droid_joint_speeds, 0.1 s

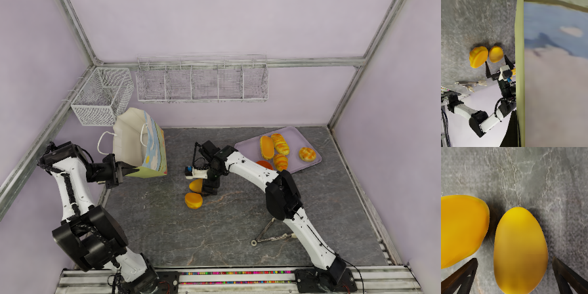R joints 44 145 131 -59 -17 -43, 365 120 38, 0 40 -92, 100 -2 -1, 95. L joints 34 91 89 -86 53 -60, 304 352 254, 46 -66 -60, 88 23 42, 2. Camera -121 57 881, 64 -1 -77, -2 -100 0

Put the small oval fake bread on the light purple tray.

[0.00, -0.03, -0.20, 0.19, 0.01, 0.02, 0.00, 0.00, 0.00, 0.00, 0.00, 0.00, 0.00, 1.00]
